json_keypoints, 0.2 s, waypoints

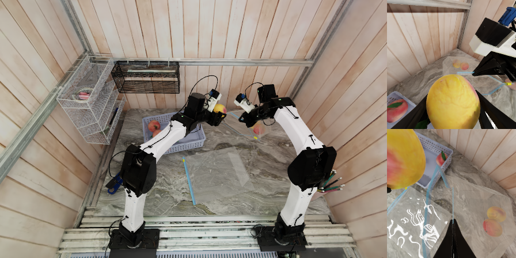R 468 -181 235, 42 43 -80, 70 -71 0, 1. L 480 -64 278, 56 -73 -39, -75 -65 13, 72. Camera -117 72 882, 63 -2 -77, -2 -100 1
{"right": {"points": [417.2, -231.8, 331.4, 460.7, -173.3, 235.5, 475.5, -188.3, 235.4]}, "left": {"points": [412.1, 23.6, 324.0, 444.8, -93.9, 283.5, 514.3, -34.4, 271.9]}}

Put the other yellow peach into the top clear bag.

{"right": {"points": [417.3, -231.8, 331.4, 461.1, -173.7, 235.4, 475.1, -187.9, 235.3]}, "left": {"points": [400.5, -17.6, 312.8, 437.2, -132.7, 270.9, 502.1, -74.4, 260.0]}}
